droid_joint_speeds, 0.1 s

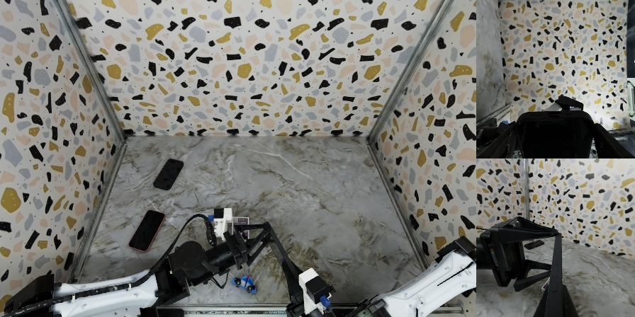R joints 117 57 39 -12 90 26, 61 -59 292, 90 44 2, 44 -89 9, 9. L joints -67 54 22 37 -3 -89, 139 -9 280, 44 -89 9, -6 7 100, 74. Camera -138 62 889, 65 -1 -76, 0 -100 1

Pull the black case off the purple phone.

[-0.03, -0.01, 0.01, -0.04, -0.04, 0.01, 1.00, -0.07, -0.13, -0.07, -0.06, -0.12, -0.02, 0.32]
